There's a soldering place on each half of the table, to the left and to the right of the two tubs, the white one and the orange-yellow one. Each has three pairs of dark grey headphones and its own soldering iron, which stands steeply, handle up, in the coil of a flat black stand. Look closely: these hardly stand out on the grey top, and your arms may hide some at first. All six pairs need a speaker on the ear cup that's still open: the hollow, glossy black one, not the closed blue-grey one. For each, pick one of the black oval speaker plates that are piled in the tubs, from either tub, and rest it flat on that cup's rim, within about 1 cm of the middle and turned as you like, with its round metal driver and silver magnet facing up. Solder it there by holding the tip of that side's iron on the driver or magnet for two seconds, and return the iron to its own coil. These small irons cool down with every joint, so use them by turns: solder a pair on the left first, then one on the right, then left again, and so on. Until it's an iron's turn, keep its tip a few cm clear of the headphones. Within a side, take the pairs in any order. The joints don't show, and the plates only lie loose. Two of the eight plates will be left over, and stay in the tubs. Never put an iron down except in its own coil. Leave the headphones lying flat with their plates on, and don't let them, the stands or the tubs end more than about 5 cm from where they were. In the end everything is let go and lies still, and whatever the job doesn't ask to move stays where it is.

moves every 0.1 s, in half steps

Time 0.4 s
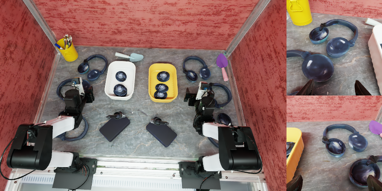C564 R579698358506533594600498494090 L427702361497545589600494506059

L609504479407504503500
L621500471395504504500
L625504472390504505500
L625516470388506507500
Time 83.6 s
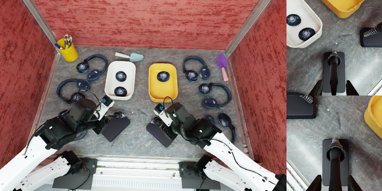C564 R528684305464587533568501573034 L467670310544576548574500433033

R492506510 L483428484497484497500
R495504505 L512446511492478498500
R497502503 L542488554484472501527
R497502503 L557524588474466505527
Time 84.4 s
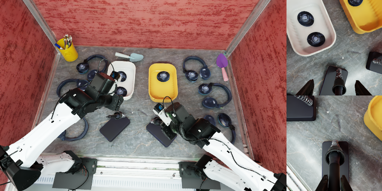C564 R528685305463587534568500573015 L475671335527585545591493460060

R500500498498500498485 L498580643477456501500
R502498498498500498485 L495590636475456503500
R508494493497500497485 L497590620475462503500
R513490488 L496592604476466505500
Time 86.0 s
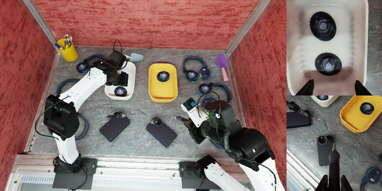C564 R549653301467582546579498561016 L475695366510594532599492492060

R571504624488532481490
R574514633490528481490
R580516632491522484490
R586516631493520486490
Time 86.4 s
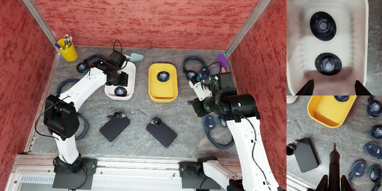C564 R562660323484591539590497544016 L475695366510594532599492492060

R596512625493516486490
R601514622491512486490
R606518615486508487490
R612520608484508488490
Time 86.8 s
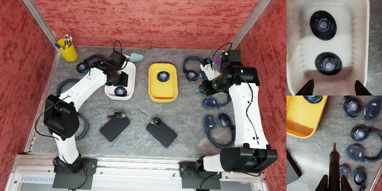C564 R578665344493594533594496533016 L474696366510594532599493492060

R608524595482506490490
R604530580477504491490
R581536559479502493490
R564540543478500495490
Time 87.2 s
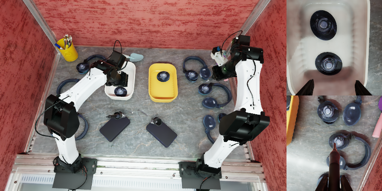C564 R595671361498597526596495528016 L474696366509594532599493492060

R537538516480498500490
R521532507484496501490
R510518492487496501490
R505506487492498500490
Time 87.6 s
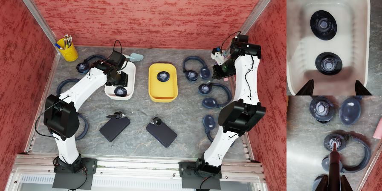C564 R598677365497598520596497529016 L474696366509594532599493492060

R505496487
R504494489
R504494489
R504494489
R504496489
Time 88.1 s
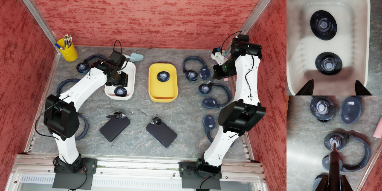C564 R598677364497598519596498529016 L474696366509594532599493492060

R504500493
R503502495
hold
hold
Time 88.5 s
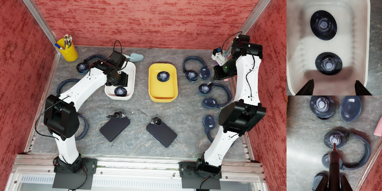C564 R598677363497598517596498529016 L474696366509594532599493492060

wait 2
R500504502 L498510500496500501500
R500508502498500500490 L496522499491500504500
R499516504496500501490 L495548497482498506500
R499524504494500501490 L493574496476498509500
R499528504493500503490 L491596496471498512500
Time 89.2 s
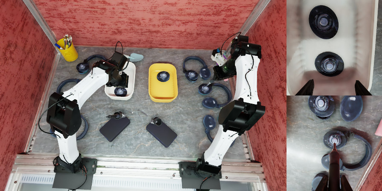C564 R599679363497599515596499529016 L474702366507596527600495493060

R500528502493500503490 L489602496469498512500
R500526502493500503490 L491582494476498509500
R498528502493500503490 L495562497482500506500
R498524502493500503490 L499536496487500503500
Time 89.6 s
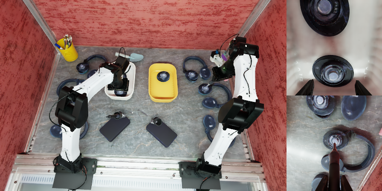C564 R599682363496599512596500529016 L473713365501599517600500494060

R498518502 L500520498492500500500
R498516502 L500514500494500501500
R498516500 L500512500494500501500
R498516500 L500512498494500501500
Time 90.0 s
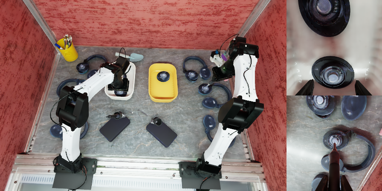C564 R599682364496599512596500529016 L473714365501599516600500494060

R498516500 L500512500494500501500
R498516500 L498514498494500501500
R498514500 L499512496494500499500
R498514500 L499506496
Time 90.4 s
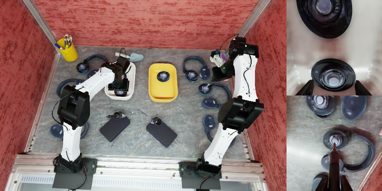C564 R599682364496599512596500529016 L473716365500599515600501494060

R498514500
R498514500
R498514500
R498514500
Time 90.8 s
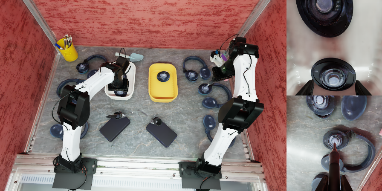C564 R599682364496599512596500529016 L473716365501599514600500494060

R498514500
R498514500
R498512500
R498512500
R498512500 L500502500
R498512500 L500506498500500502500
R498512500 L499514496497500503500
R498512500 L497522493495500503500
R498512500 L498530491493500505500
R498512500 L498534491493500505500
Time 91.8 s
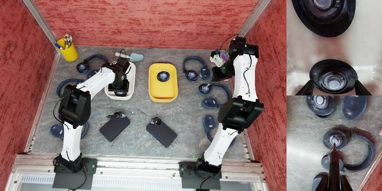C564 R599682364496599512596500529016 L472719365500599511600501494060

R498512500 L498530491493500503500
R498512500 L497522493495500503500
R498512500 L497518493
R498512500 L497518493
R498510500 L497518493
R498506500498500502490 L499518494
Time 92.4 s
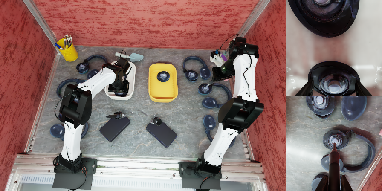C564 R599682364496599512596500529016 L472720364500599510600501494060

R497490495504500501490 L499518494496500501465
R495472493509500498490 L499518494496500501465
R494444489515500497490 L498518491495500503480
R493416486524500495490 L496518489495500503481
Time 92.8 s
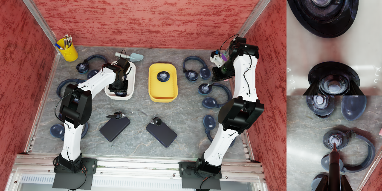C564 R599682363496599513596500529016 L472720365500599511600501494045

R483390474530496494490 L495510487493500505481
R473364464538494496490 L491500484491500504490
R451354440543488499490 L488470481490500506490
R433362422542482503490 L486440479489500506490
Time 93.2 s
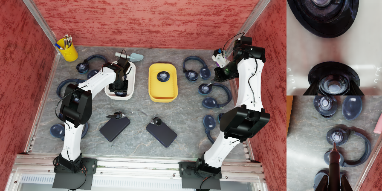C564 R597673359497598520595497530016 L472720365499600510600501494045

R408386394537476510490 L488394481491500504490
R390402382534470513490 L491350492498500502490
R382414372531468517490 L482330506507502497490
R381418370531468517490 L468334507509504496490
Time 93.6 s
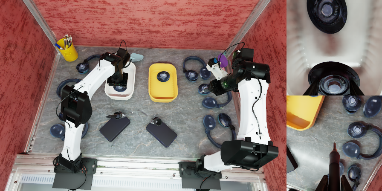C564 R581662338487595530591499542016 L472703366499600509600502493045

R381422368531470517490 L430362503507504495490
R384426364527472518490 L403376504509504496490
R388432363527474518490 L377402484511502496490
R394438367526480520490 L366408467515504495490
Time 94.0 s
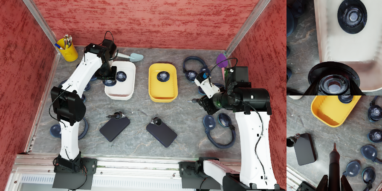C564 R563654318475590537582499558016 L456694367498600507600502495045

R397456371526482520490 L367424432518506494490
R399466378526486522490 L376438418520508494490
R414490404522488519490 L381458405519510496490
R428502433521494519490 L386468404517510496490
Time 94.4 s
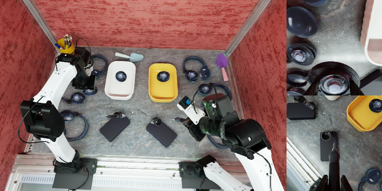C564 R544655297462585536569500573016 L433692351499600505600502495045

R453512473517502514490 L384474403517510498490
R466510497514506513490 L383476405517510498490
R483498515514510511490 L387480406518512500490
R488488516516508512490 L391486409518512500490
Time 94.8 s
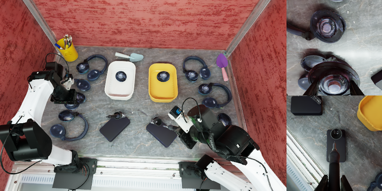C564 R539662293462586533567501574016 L412694333500600505600500497045

R491476512516504512490 L410492425518510502490
R496472507514504513490 L426498443516508501490
R499468506514504513490 L458500466514508501490
R499468504515504514490 L479500483514506501490
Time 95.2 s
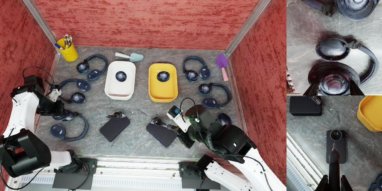C564 R539663294462586534567500574016 L400697322501600504600499499045

R499468504516504512490 L495490497516506501490
R499468504514504511490 L499480504516504503490
R499466504514502511490 L500472508518502504490
R499466504514502513490 L500470508516502503490
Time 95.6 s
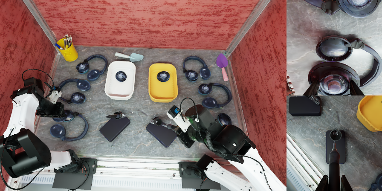C564 R538663294462586534568500574016 L400699321501600504600499497045

R499468504512502511490 L501470506516502503490
R500472502510502508490 L503472505516502503490
R499480504507502506490 L501474504514500503490
R499488504 L502484502508500502490
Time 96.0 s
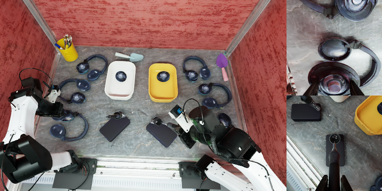C564 R538660295459583539568500573016 L400696321499599510600501496045

R500494502 L502496500
hold
hold
hold
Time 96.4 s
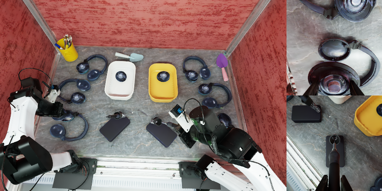C564 R538660295459582539568499573016 L400696322500599511600501496045

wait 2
R498504502 L495510513506500501490
R495506505 L490518527511498504490
R490514510 L490538537515500505490
R486524515 L488554546519500508490
R484536517498498500490 L493568541513500505490
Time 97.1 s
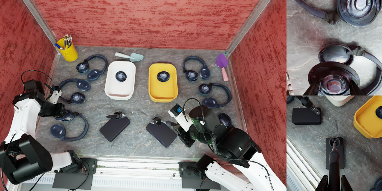C564 R537660296458581540568499573016 L399702324498599515600503496045

R482548517495498497490 L496574536508498502490
R482548517493498494490 L501564525500498500490
R483544515495498495490 L503552513495498497490
R485540513495498495490 L503534507495498497490
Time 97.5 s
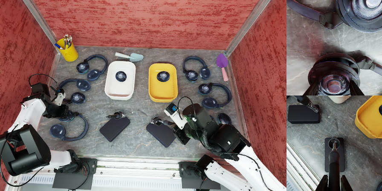C564 R535665298460583539568499573016 L399711325499599514600502495045

R488536510495498497490 L503526503493498496490
R488532508 L504516501
R488532508 L504512501
R490534506495498495490 L503506503
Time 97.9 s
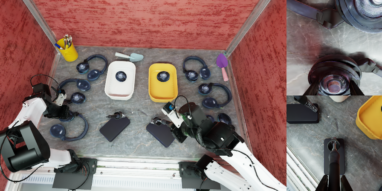C564 R534669301461584538569499573016 L399714325500599511600501496045

R490534506495498495490 L503506503
R493530503495498495490 L503506503
R496528499495498497490 L503506503
R497524497495498497490 L502504502
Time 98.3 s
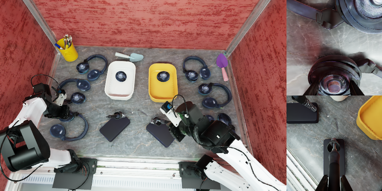C564 R533670302461584537569500573016 L400714325500599511600500496045

R499522496495498497490 L502502502
R499522496495498497490
R499522496495498497490
R499522496495498497490
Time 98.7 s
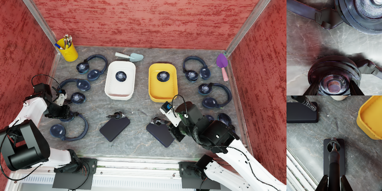C564 R533671302461585537569500573016 L400715325500599510600500496045

R499518496495498497490
R498508498
hold
hold
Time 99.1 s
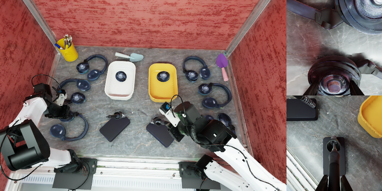C564 R533673302463586535569500573016 L400715325500599510600500496045

hold
hold
R498500500 L500500502502502502518
R496502501 L500500502502502502518
R493504503502498500490 L500498502502500502515
